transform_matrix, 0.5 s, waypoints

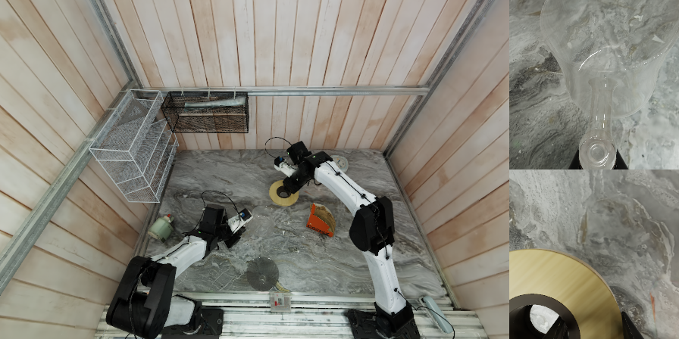R 465 -38 118, 25 26 -93, 72 -70 0, 40. L 300 157 65, 46 -54 -71, -82 -56 -11, 19. Camera -65 73 892, 62 4 -78, 2 -100 -3
right matrix: 0.649 0.717 0.254 0.465 0.670 -0.697 0.255 -0.038 0.360 0.004 -0.933 0.118; gripper: 0.040
left matrix: 0.337 -0.824 0.456 0.300 -0.635 -0.556 -0.536 0.157 0.695 -0.109 -0.711 0.065; gripper: 0.019

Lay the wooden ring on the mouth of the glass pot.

right matrix: 0.618 0.748 0.243 0.430 0.692 -0.664 0.283 -0.006 0.373 -0.006 -0.928 0.157; gripper: 0.029
left matrix: 0.332 -0.816 0.473 0.304 -0.630 -0.565 -0.532 0.156 0.702 -0.122 -0.702 0.065; gripper: 0.054
